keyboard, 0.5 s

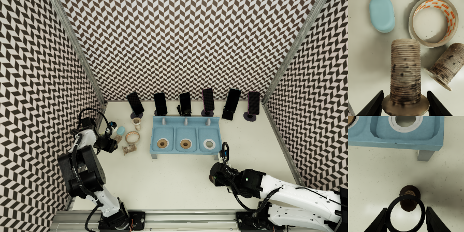R 203 787 296, -12 82 57, 99 8 9, 47. L -347 816 459, 15 93 34, 92 -1 -38, 56. Camera 892, -1 78 63, 100 1 0

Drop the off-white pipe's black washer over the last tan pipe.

R> a1 x14 L> x19
